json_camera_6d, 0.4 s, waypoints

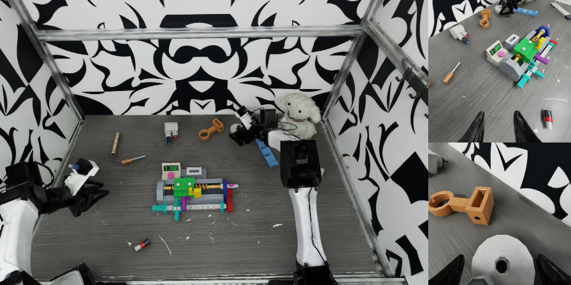R 105 -55 1128, -63 -10 77, 67 -58 47, 84. L -332 138 750, 60 -6 80, 67 57 -47, 30. Camera 861, 0 -64 -77
{"right": {"position": [0.105, -0.055, 1.128], "rotation": [-0.397, -0.811, -0.430, 0.669, -0.576, 0.470], "gripper": 0.084}, "left": {"position": [-0.332, 0.138, 0.750], "rotation": [0.431, -0.817, -0.383, 0.674, 0.573, -0.465], "gripper": 0.030}}

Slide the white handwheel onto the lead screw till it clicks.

{"right": {"position": [0.105, -0.055, 1.128], "rotation": [-0.394, -0.813, -0.429, 0.670, -0.574, 0.471], "gripper": 0.049}, "left": {"position": [-0.332, 0.138, 0.750], "rotation": [0.431, -0.816, -0.385, 0.673, 0.575, -0.465], "gripper": 0.030}}
